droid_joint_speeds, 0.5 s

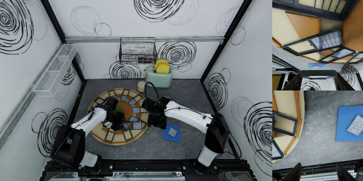R joints 51 101 84 -73 0 61, 207 -55 134, 1 0 -100, -19 -98 0, 62. L joints -20 83 51 -48 28 -109, 233 148 98, 1 -50 -86, 100 -1 2, 54. Camera -123 66 885, 64 0 -77, 0 -100 0

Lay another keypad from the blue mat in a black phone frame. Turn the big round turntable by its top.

[-0.14, -0.15, -0.27, 0.11, 0.00, -0.53, 0.34, 0.58, -0.21, -0.17, -0.06, 0.01, 0.13, 0.55]
